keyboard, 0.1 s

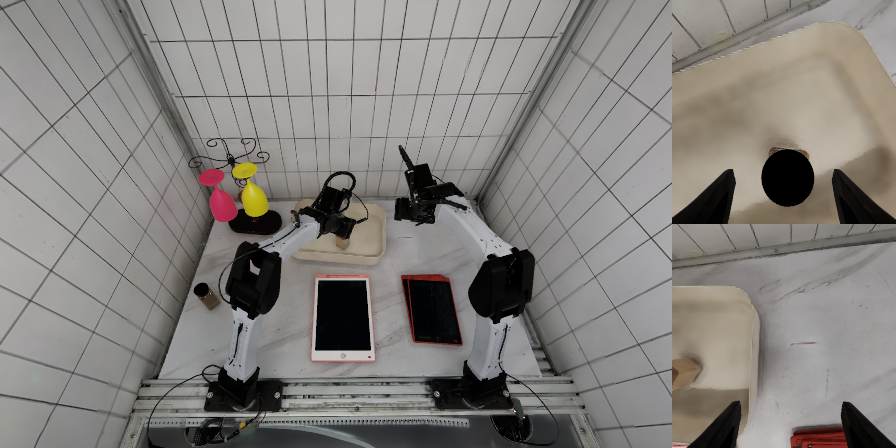R 236 691 603, 1 86 51, 99 5 -9, 71. L 13 759 620, 30 77 56, 88 0 -47, 68. Camera 892, -1 77 63, 100 1 0

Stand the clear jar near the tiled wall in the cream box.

R> x1 L> x1
